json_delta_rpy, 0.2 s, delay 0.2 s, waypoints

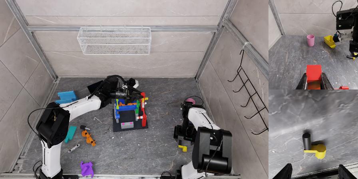R 197 -348 65, -22 -5 -98, -27 -95 11, 73. L 397 -107 219, 12 -96 -24, -99 -12 -1, 22. Camera -115 -77 873, 65 1 -76, 1 -100 0

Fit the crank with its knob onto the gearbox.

{"right": {"position": {"x": -3.3, "y": -0.4, "z": 0.5}, "rotation": {"roll": 0.0, "pitch": 0.7, "yaw": 0.8}}, "left": {"position": {"x": -2.6, "y": -1.8, "z": 0.0}, "rotation": {"roll": 0.1, "pitch": -0.2, "yaw": 0.1}, "grip": 0.00}}
